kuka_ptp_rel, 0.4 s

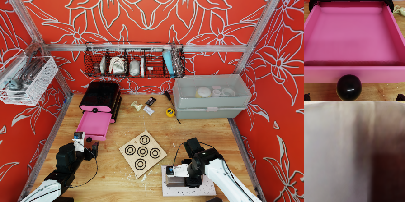R joints 21 64 40 -62 -12 -71, 147 -213 82, -1 22 -98, 100 2 0, 65. L joints -5 55 11 17 -2 -1, 301 282 104, 89 -5 -46, -6 -100 0, 92. Camera -74 -65 877, 66 2 -75, 2 -100 -1

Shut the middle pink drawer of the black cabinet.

R: PTP_REL {A1 -0.14, A2 0.69, A3 -2.22, A4 2.79, A5 -0.01, A6 -0.15}
R: GRIP(23.7)
L: GRIP(92.1)
